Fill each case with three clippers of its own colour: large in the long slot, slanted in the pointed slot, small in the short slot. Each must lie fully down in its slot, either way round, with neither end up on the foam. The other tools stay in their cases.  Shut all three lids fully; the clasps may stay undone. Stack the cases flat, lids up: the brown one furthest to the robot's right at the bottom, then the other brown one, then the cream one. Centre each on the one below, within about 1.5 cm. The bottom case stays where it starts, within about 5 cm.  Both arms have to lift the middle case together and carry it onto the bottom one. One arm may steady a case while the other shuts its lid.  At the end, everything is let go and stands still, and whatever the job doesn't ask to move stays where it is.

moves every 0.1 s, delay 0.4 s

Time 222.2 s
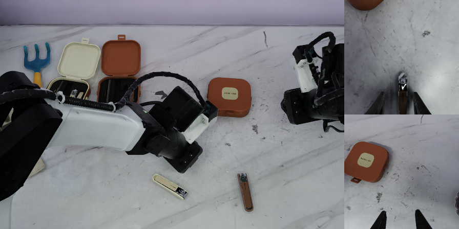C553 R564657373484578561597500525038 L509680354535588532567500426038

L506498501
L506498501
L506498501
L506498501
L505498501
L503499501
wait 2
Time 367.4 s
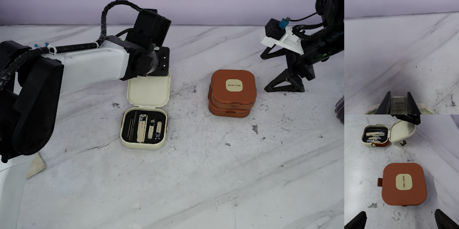C553 R551653392427568505506499600093 L485663412505569572600501492021

L495440468541495492500
L494463464535496494500
L493483461529496496500
L493491460523497497500
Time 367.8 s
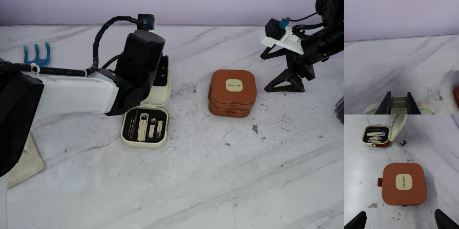C553 R551653392427568505506499600093 L485651403508545589600501491021

L494498459517497499500
L497507461510499501500
L499514463505500503500
L497533473494500508516
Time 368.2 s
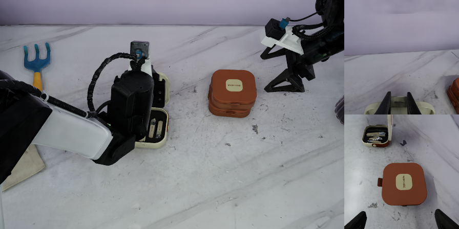C553 R551653392427568505506499600093 L484647390508518598600501492021

L495550483484500512516
L498530488478502509514
L502512486472504507500
L501508497465503506500
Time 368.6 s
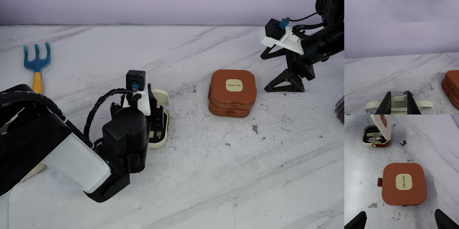C553 R551653392427568505506499600093 L483649378507507599600502492023

L501505510464501502500
L498532510458499504500
L490562501452499508500
L489571484451499508500
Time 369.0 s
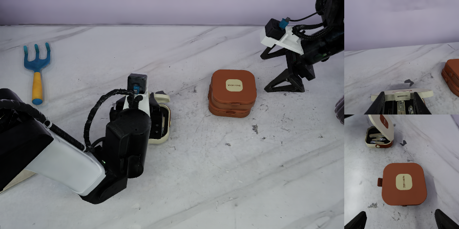C553 R551653392427568505506499600093 L483650375508520598600504491038

L490567474453499506500
L493550463460499503500
L495537456465499501500
L496539458470499501500
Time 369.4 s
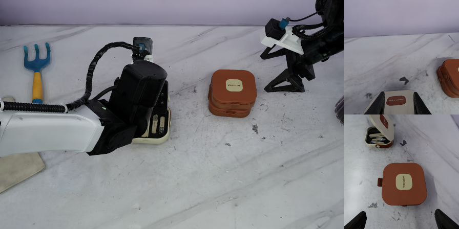C553 R551653392427568505506499600093 L486647382508543590600500491038

L495544464474499502500
L494547472479499503500
L493547477482499504500
L491540481486499504500
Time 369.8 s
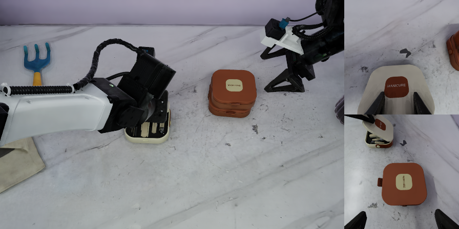C553 R551653392427568505506499600093 L485660377506573568600500491038

L489537483488498504500
L490527486491498503500
L491526485491499503500
L490526484491499504500
